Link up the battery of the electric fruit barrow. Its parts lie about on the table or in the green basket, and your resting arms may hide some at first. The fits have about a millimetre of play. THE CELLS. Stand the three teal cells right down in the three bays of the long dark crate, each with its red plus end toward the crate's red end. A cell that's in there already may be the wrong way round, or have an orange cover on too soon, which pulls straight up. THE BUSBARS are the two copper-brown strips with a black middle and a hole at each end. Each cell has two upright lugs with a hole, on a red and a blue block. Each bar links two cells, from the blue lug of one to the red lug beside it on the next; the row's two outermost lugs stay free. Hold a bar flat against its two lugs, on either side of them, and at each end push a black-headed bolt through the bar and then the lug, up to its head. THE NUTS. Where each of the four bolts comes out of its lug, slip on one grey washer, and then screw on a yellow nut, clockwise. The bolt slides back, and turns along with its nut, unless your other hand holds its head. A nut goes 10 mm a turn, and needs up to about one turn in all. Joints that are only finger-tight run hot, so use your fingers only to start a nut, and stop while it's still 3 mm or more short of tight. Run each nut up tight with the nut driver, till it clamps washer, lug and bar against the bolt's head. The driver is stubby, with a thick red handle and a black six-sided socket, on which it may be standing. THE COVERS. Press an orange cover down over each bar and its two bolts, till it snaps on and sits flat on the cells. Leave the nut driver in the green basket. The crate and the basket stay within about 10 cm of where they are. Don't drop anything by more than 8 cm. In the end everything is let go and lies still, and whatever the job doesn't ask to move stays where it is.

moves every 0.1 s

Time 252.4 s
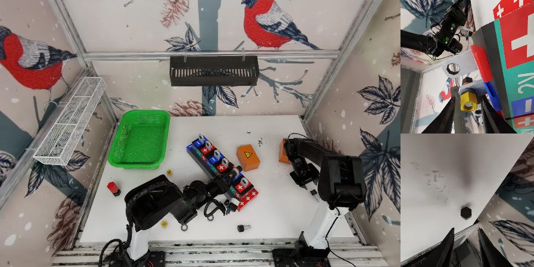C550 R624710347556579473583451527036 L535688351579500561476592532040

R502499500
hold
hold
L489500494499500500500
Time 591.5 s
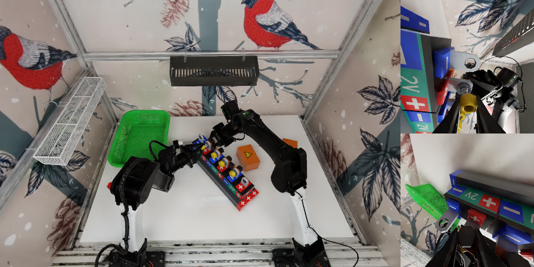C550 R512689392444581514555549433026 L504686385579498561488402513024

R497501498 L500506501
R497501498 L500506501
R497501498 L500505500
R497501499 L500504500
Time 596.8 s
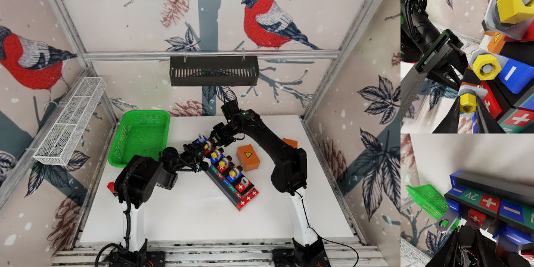C550 R512689393444582514555549433026 L508688387580500560517596477024

R497501498 L500500500500500500490
R497501498 L500500500500500500490
R497501498
R497501498
R497501497
R497501498
R497501498
R497501498
R497501498
R497501498
R497501498
R497501498
R497501498 L500500500513500510490
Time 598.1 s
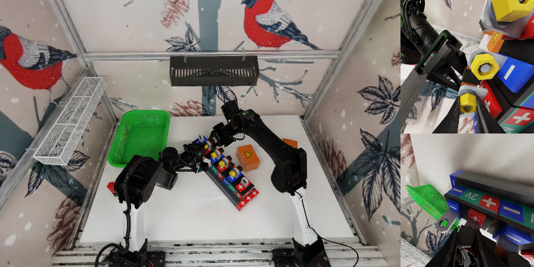C550 R512689393444582514555549433026 L508688387580500560515597479024

R497501498 L500501500527499520490
R497501498 L500501500540499529490
R497501498 L501501500547499534490
R497501498 L500501500536499526490
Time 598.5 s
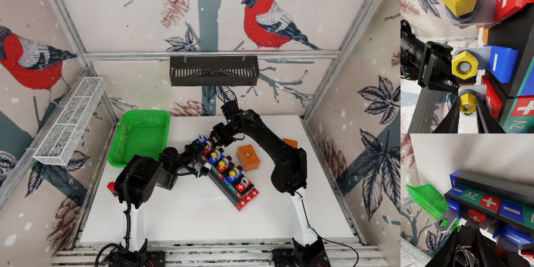C550 R512689393444581514555549433026 L508688387580500560493599508024

R497501498 L500501500524500518490
R497501498 L500501500515500511490
R497501498 L500500500511500508490
R497501498 L500500500500500500490
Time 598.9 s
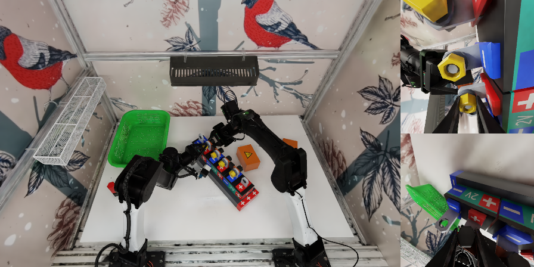C550 R512689393444581514555549433026 L508688387580500560485597520024

R497501498 L500500500500500500490
R497501498
R497501498
R497501498
R497501498
R497501498
R497501498
R497501498
R497501498
R497501498
R497501498
R497501498 L500500500487500490490
R497501498 L499500500474501481490
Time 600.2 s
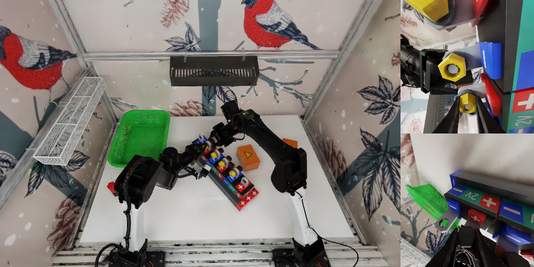C550 R512689393444581514555550433026 L508688387580500560487598516024

R497501498 L498499499462501472490
R497501498 L497499499455501467490
R497501498 L497500499465501475490
R497501498 L497500499478501484490
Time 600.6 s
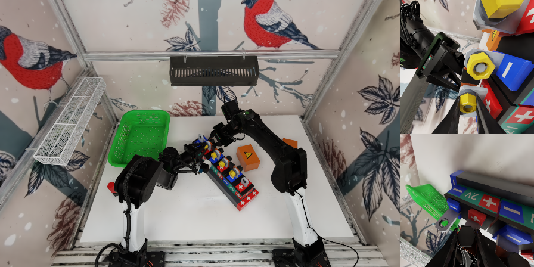C550 R512689393444581514555550433026 L508688387580500560512598483024

R497501498 L497500498488500492490
R497501498 L497500498493500495490
R497501498 L500500500500500500490
R497501498 L500500500500500500490
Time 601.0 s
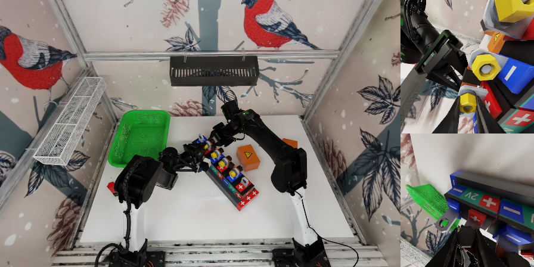C550 R512689393444581514555550433026 L508688387580500560517596478024

R497501498
R497501498
R497501498
R497501498
R497501498
R497501498
R497501498
R497501498
R497501498
R497501498
R497501498 L500500500501500500517
R497501498 L500500500501500500517
R497501498 L500500500500500500516
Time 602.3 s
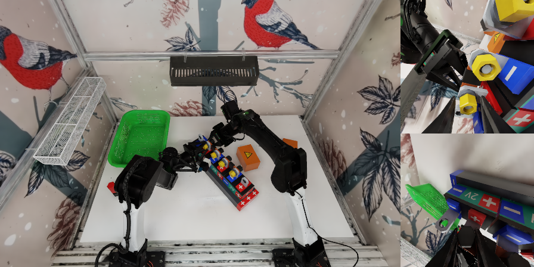C550 R512689392444581514555550433026 L508688387580500560517596478040

R498501498
R498501499
R498501498
R498501498
R498501498
R498501498
R498501498
R498501498 L487501491
R498501498 L475501483
R498501498 L478501482
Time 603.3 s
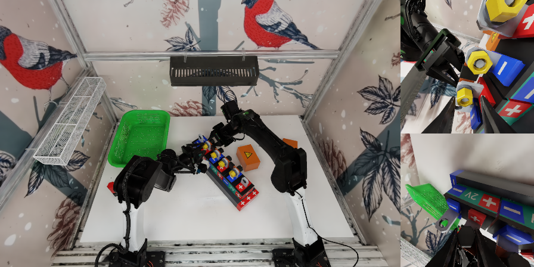C550 R512689392444581514555550433026 L504690385579501561517596477040

R498501498 L477497484493498498500
R498501498 L479494485487496495500
R498501499 L477493484481494492516
R498501498 L475495487476492490516
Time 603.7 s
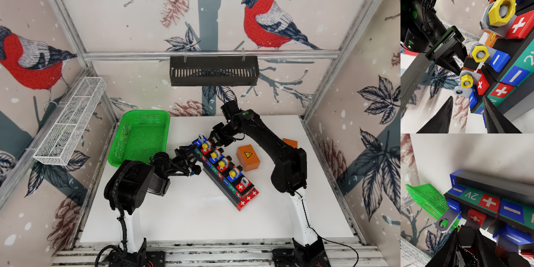C550 R512689392444581514555550433026 L497688381577504564521593469052

R498501498 L476500489473491489509
R498501498 L476505489471490489500
R498501498 L476508489471489488500
R498501499 L475509489470488488500
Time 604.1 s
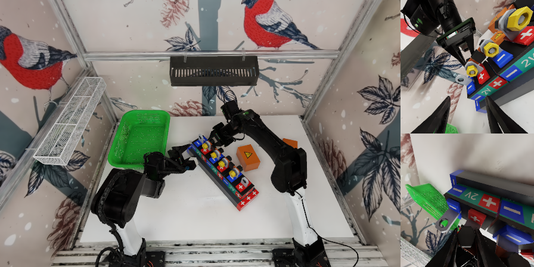C550 R512689392444581514555550433026 L491686379571511570534581453056

R498501498 L475510489470488488500
R498501498 L475510488471487488500
R498501499 L475511487471487487500
R498501498 L475513486471487487500
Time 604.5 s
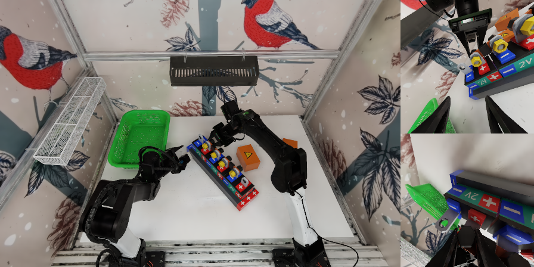C550 R512689392444581514555550433026 L484686377564520574548565441056

R498501498 L475513486471486487500
R498501499 L475512486472485487500
R498501498 L476512485472485487500
R498501498 L476513484473484487500
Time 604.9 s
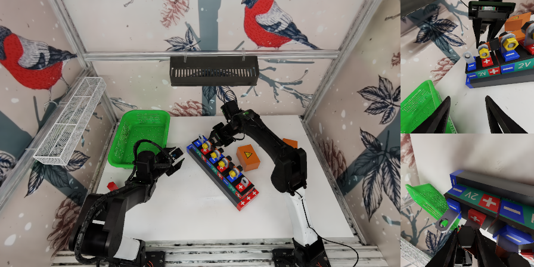C550 R512689392444581514555550433026 L476686375555530578564545437056

R498501498 L475514484473484487500
R498501498 L476512485474483487500
R498501498 L475510485475482486500
R498501499 L476507486476482486500
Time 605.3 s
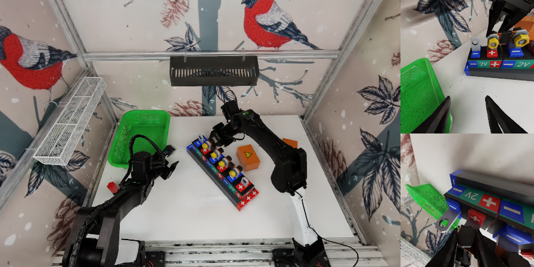C550 R512689392444581514555550433026 L469689372547542578578523441056

R498501498 L476503488478481486500
R498501498 L476501489479481487500
R498501498 L477501488480481487500
R498501499 L477502487480480487500
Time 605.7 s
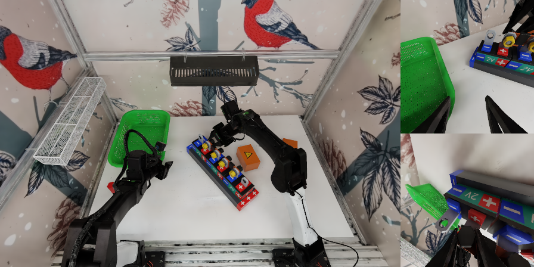C550 R512689392444581514555550433026 L462690370538552577589503454056

R498501498 L477502486480479487500
R498501498 L476501486481479487500
R498501499 L476501486482478487500
R498501498 L476500486482478487500
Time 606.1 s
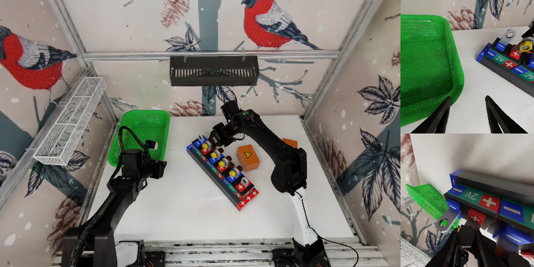C550 R512689392444581514555550433026 L456690367530560574595488471056

R498501498 L477500486483478487500
R498501499 L477499486483477488500
R498501498 L477500485484477488500
R498501498 L477500484484477489500
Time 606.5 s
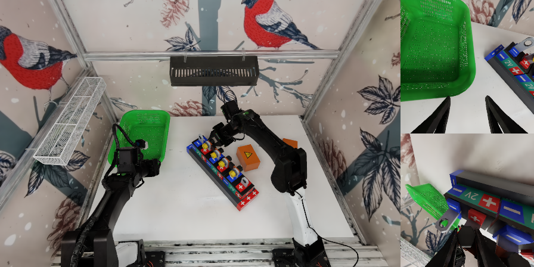C550 R512689392444581514555550433026 L448690365520570569597474498056

R498501499 L476500484484476489500
R498501499 L477500484485476489500
R498501498 L478501484485475489500
R498501498 L478504483484475489500
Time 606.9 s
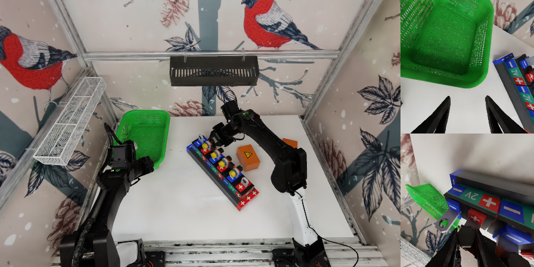C550 R512689392444581514555550433026 L441689362512576564591466523056

R498501498 L478506483484475490500
R498501498 L477506483484474490500
R498501498 L477505482484474491500
R498501499 L477505482485474491500
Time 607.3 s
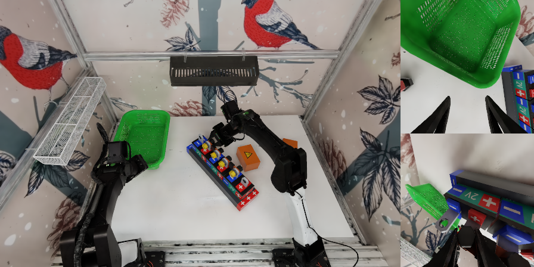C550 R512689392444581514555550433026 L435690360505583555580463548056

R498501499 L478504482485473491500
R498501499 L478505481485473491500
R498501498 L478505481485473492500
R498501498 L478505480486473493500
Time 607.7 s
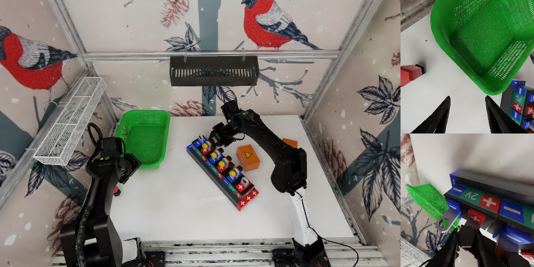C550 R512689392444581514555550433026 L427690358499589546562465570056

R498501498 L479505479486473493500
R498501498 L479505479486472493500
R498501498 L478505479486472494500
R498501498 L478505479486472494500
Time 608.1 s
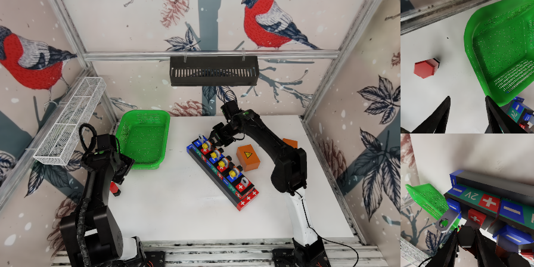C550 R512689392444581514555550433026 L421691355493593536540470587056

R498501498 L480505478486473495500
R498501499 L483504479487476496500
R498501499 L487504480489479496500
R498501499 L492503482491485497500
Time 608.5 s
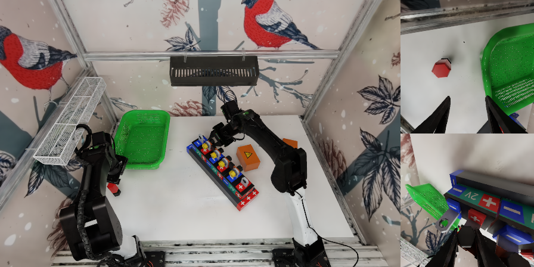C550 R512689392444581514555550433026 L415691353490596526519476595056

R498501498 L493503483492487498500
R498501498 L493503484492488498500
R498501499 L492503484492487498500
R498501499 L491503484491487498500
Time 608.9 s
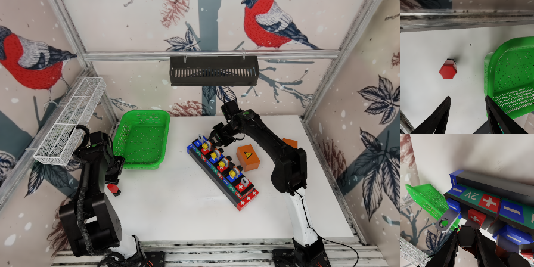C550 R512689392444581514555550433026 L413692352489597522509479597056

R498501498 L492503484491487498500
R498501499 L495502485493490499500
R498501499 L498502485494493499500
R498501499 L499501486495496499500
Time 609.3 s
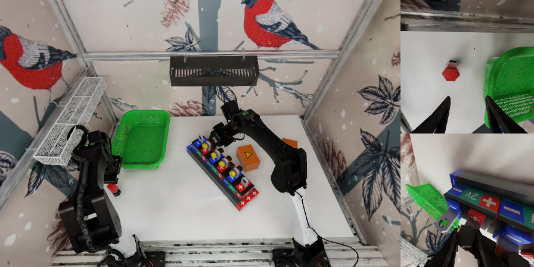C550 R512689392444581514555550433026 L411692351488597519502481598056

R498501498 L500501487495497499500
R498501498 L500501487495497499500
R498501499 L501501488495497499500
R498501499 L501501490496498500500
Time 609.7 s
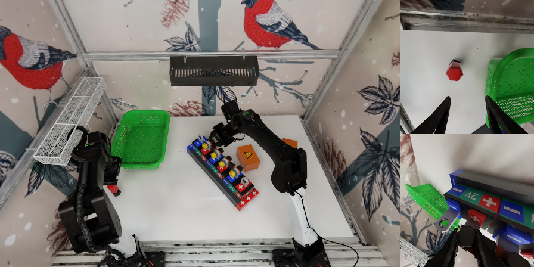C550 R512689392444581514555550433026 L411692349489598517500483599056

R498501498 L500500493497499500500
R498501498 L500499496
R498501499 L500499498
R498501499
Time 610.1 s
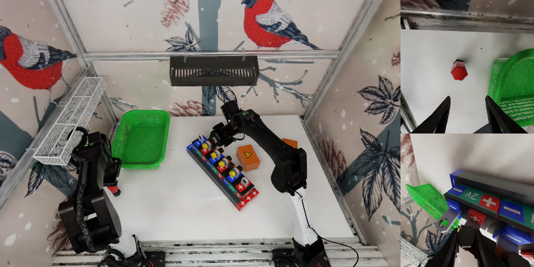C550 R512689392444581514555550433026 L411693348489598514499486599056

R498501499 L500499501
R498501498 L499498502
R498501498 L499499502
R498501499 L500499501
R498501498
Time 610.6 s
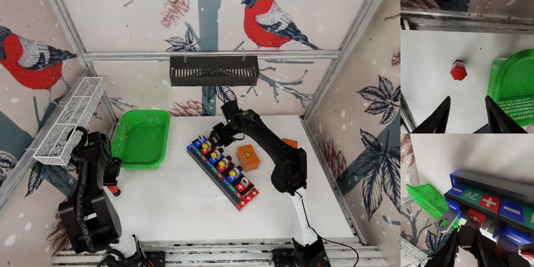C550 R512689392444581514555550433026 L411692348489598514499486599056

R498501499 L493502497498492499500
R498501499 L487504495495485499500
R498501499 L487505495495485499500
R498501499 L490511495494487499500
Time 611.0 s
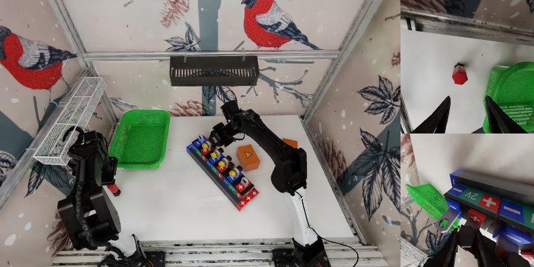C550 R512689392444581514555550433026 L407692348487599511488487598056

R498501498 L495515493494490499500
R498501498 L495515494495491499500
R498501498 L495515494495492499500
R498501499 L495515494495492499500
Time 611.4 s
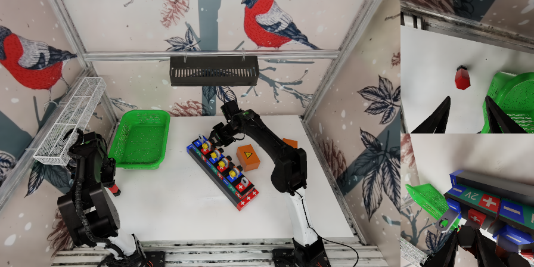C550 R512689392444581514555550433026 L405694347487599507480490598056

R498501499 L495516495495493499500
R498501499 L496516495496493499500
R498501499 L496515495496494499500
R498501499 L498513496497496499500
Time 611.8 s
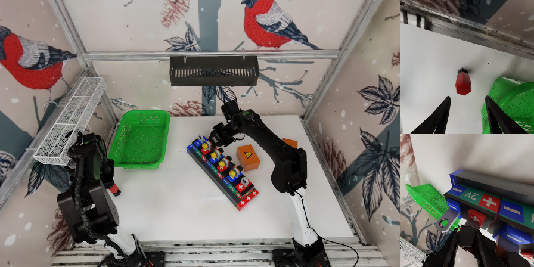C550 R512689392444581514555550433026 L404696346486599505474492596056

R498501498 L500512496497497499500
R498501498 L501511496497498499500
R498501499 L502511496497499499500
R498501499 L502511495496499499500
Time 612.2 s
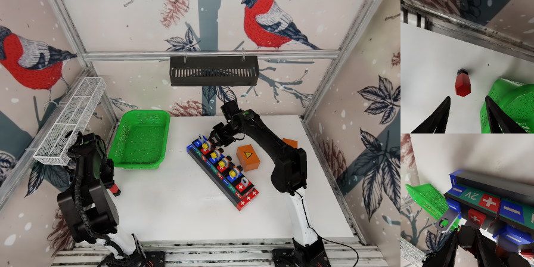C550 R512689392444581514555550433026 L403697346486599505473492596056

R498501498 L502511495496500499500
R498501498 L502509496497500499500
R498501499 L501505498
R498501499
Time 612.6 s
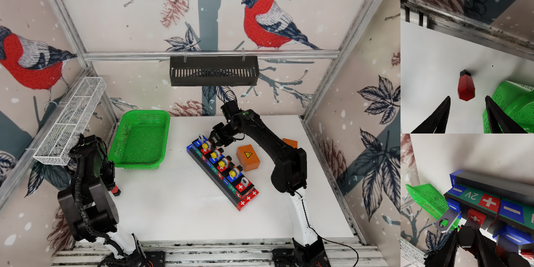C550 R512689392444581514555550433026 L404699345487599502472495596056

R498501499
R498501499
R498501498 L502510500499499497500
R498501499 L503519499498497495500
R498501499 L503524499498498494500
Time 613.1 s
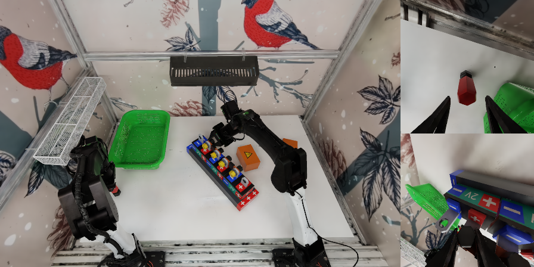C550 R512689392444581514555550433026 L404703345488599499471497596056

R498501499 L503522500499499494500
R498501499 L502517502501499494500
R498501499 L502515504503500494500
R498501498 L503515504503500494500
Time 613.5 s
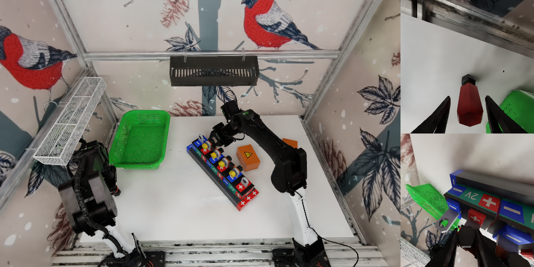C550 R512689392444581514555550433026 L404709344492600498469500595056

R498501498 L503514503502501494500
R498501499 L503511504502501494500
R498501499 L503507503502501495500
R498501499 L503506502502502496500
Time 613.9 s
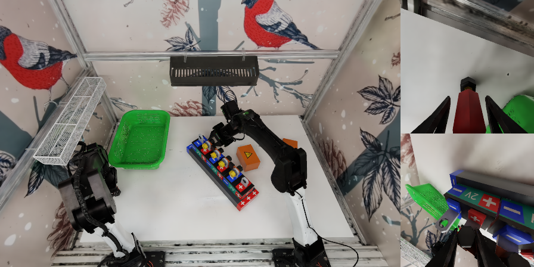C550 R512689392444581514555550433026 L404712344495600498468500595056

R498501499 L504507502502502496500
R498501498 L504509502502502495500
R498501499 L503509501502502495500
R498501499 L503506501501502496500
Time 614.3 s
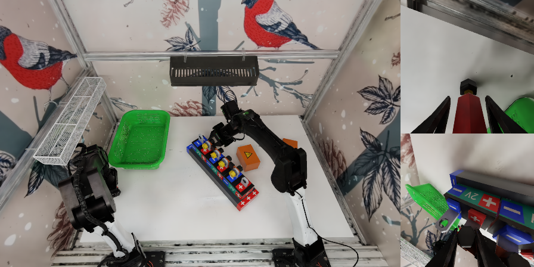C550 R512689392444581514555550433026 L404714344497600498469501595056

R498501498 L503503502501502497500
R498501499 L503501502501502497500
R498501498 L503500502502502497500
R498501499 L503500502502502497500
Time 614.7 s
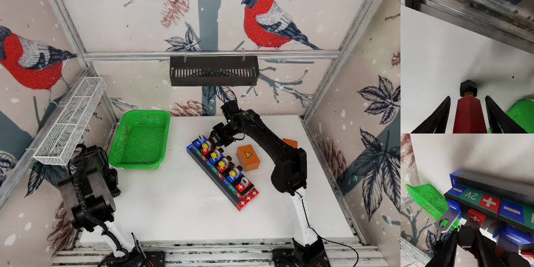C550 R512689392444581514555550433026 L404715344498600499469501595056

R498501499 L503500502501502497500
R498501499 L503500501
R498501499 L502500500
R498501498
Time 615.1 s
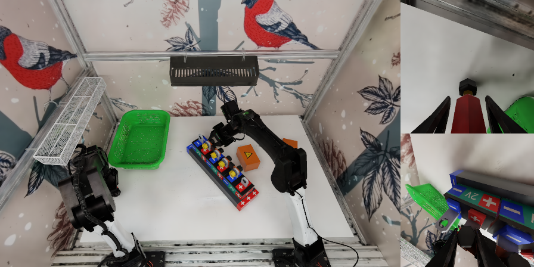C550 R512689392444581514555550433026 L405715345500600500470500596056

R498501499
R498501499 L500499499500500500460
R498501499 L500499499500499500460
R498501499 L500499499500499500463
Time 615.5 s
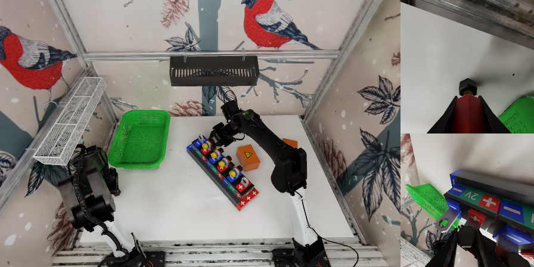C550 R512689392444581514555550433026 L405715345500600500471500596032

R498501499 L500499500500499500470
R498501499 L500499500500500500470
R498501499 L500499500500500500470
R498501499
R498501499
R498501498
R498501499
R498501499
R498501499
R498501499
R498501499
R498501499 L509487498
R498501499 L518474495
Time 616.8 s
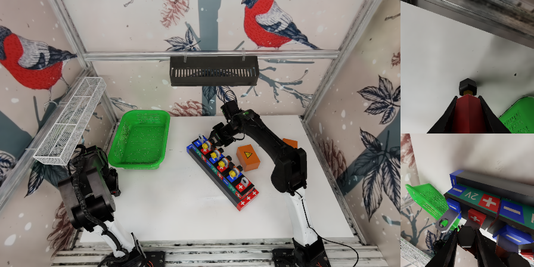C550 R512689392444581514555550433026 L405715344501600499471502596032

R498501499 L521465499509499500490
R498501499 L521458505518498501490
R498501499 L516462508525497501490
R498501499 L514471507526497500490
